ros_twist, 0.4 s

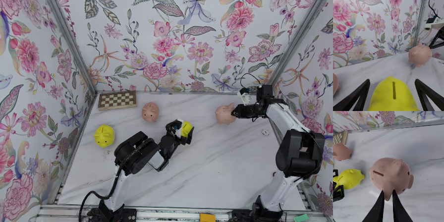R 460 -274 144, 46 43 -78, 24 -90 -35, 15. L 407 -11 110, 87 -50 2, -50 -87 1, 93. Camera -136 62 884, 64 2 -77, 1 -100 -1

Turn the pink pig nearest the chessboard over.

right_twist: {linear: {x: 0.007, y: 0.021, z: 0.010}, angular: {x: -0.01, y: 0.00, z: -0.66}}
right_gripper: {position: 0.009}
left_twist: {linear: {x: 0.000, y: 0.000, z: 0.000}, angular: {x: 0.00, y: 0.00, z: 0.00}}
left_gripper: {position: 0.094}
